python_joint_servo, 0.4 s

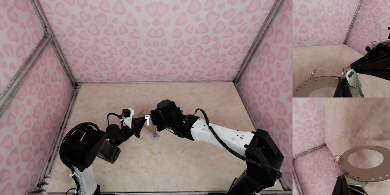R joints 47 95 68 -9 8 106, 346 35 184, 63 49 -60, -58 -21 -79, 1. L joints -23 105 23 85 27 -21, 343 72 157, 64 -77 4, -73 -59 34, 2. Camera -123 56 879, 64 1 -77, -1 -100 -1
right.servo_j([0.824, 1.667, 1.188, -0.163, 0.135, 1.855])
right.gripper.move(0.001)
left.servo_j([-0.409, 1.830, 0.404, 1.481, 0.475, -0.369])
left.gripper.move(0.002)

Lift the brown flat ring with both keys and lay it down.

right.servo_j([0.806, 1.795, 1.480, -0.562, 0.089, 1.866])
right.gripper.move(0.000)
left.servo_j([-0.410, 1.818, 0.396, 1.451, 0.474, -0.367])
left.gripper.move(0.000)
